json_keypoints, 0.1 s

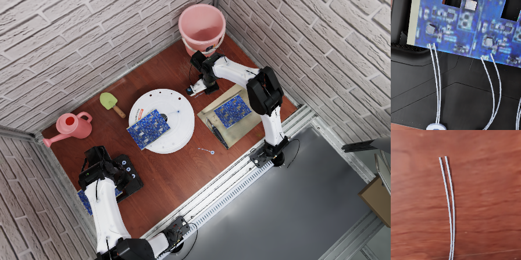R 430 -269 25, 3 1 -100, 97 -23 3, 36. L 314 284 110, -1 8 -100, 98 20 0, 36. Camera 145 41 918, 17 -14 -98, -63 -78 0
{"right": {"points": [425.7, -270.0, 145.0, 402.5, -263.0, 24.2, 456.7, -275.5, 25.9]}, "left": {"points": [315.8, 274.1, 229.3, 341.4, 289.2, 109.7, 286.8, 278.0, 109.6]}}

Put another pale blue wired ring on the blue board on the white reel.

{"right": {"points": [426.4, -272.5, 129.2, 399.7, -266.2, 9.1, 453.5, -279.1, 9.3]}, "left": {"points": [315.8, 273.9, 229.3, 341.2, 289.2, 109.7, 286.8, 278.0, 109.6]}}
